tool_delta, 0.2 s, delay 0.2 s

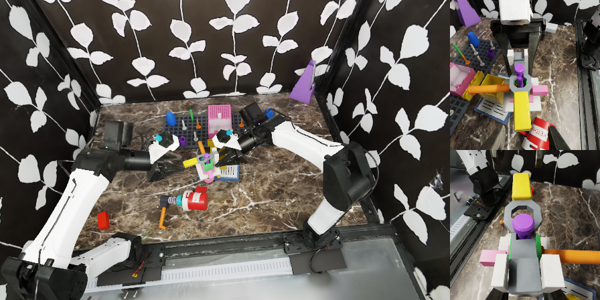R -35 670 401, -85 43 -30, -33 1 94, 31. L -145 606 352, 81 53 24, 29 -1 -96, 39. Camera 880, -1 84 55, 100 1 0

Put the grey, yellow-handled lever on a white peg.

R500500500500500500469 L498491523508499495499
